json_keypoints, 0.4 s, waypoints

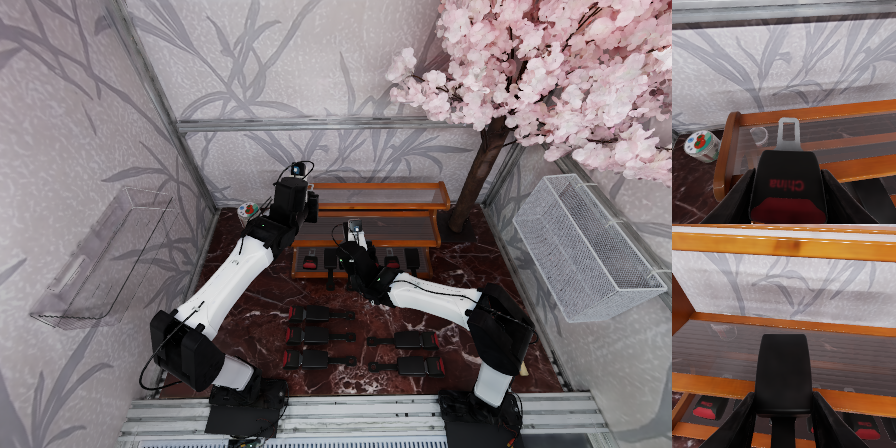R 383 37 201, 92 13 -37, 15 -99 2, 46. L 427 177 335, 89 -5 -45, -6 -100 -1, 50. Camera -125 51 905, 63 5 -77, 6 -100 -1
{"right": {"points": [272.3, 21.5, 245.7, 377.6, 69.8, 200.3, 387.6, 5.0, 201.8]}, "left": {"points": [320.2, 183.8, 388.5, 425.1, 142.4, 334.5, 429.6, 212.4, 335.2]}}

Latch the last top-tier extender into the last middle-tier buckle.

{"right": {"points": [191.1, -61.3, 250.6, 265.2, 24.4, 209.8, 279.1, 10.0, 209.6]}, "left": {"points": [250.9, 210.8, 383.3, 329.0, 131.8, 335.5, 346.6, 154.4, 335.6]}}
